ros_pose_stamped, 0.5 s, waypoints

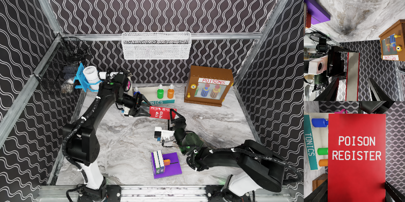R 310 -38 231, 94 33 10, -10 -4 99, 80. L 328 72 253, -7 -84 -53, 99 -11 5, 52. Camera -122 51 888, 62 1 -78, 0 -100 -1
right_pose: {position: {x: 0.3102, y: -0.0379, z: 0.2311}, orientation: {x: 0.387, y: 0.546, z: 0.607, w: 0.428}}
right_gripper: {position: 0.0799}
left_pose: {position: {x: 0.3278, y: 0.0717, z: 0.2530}, orientation: {x: 0.659, y: 0.576, z: -0.347, w: 0.338}}
left_gripper: {position: 0.0516}

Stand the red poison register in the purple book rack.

right_pose: {position: {x: 0.3102, y: -0.0379, z: 0.2312}, orientation: {x: 0.387, y: 0.545, z: 0.608, w: 0.428}}
right_gripper: {position: 0.0657}
left_pose: {position: {x: 0.3256, y: 0.0641, z: 0.2535}, orientation: {x: 0.665, y: 0.574, z: -0.330, w: 0.346}}
left_gripper: {position: 0.0519}
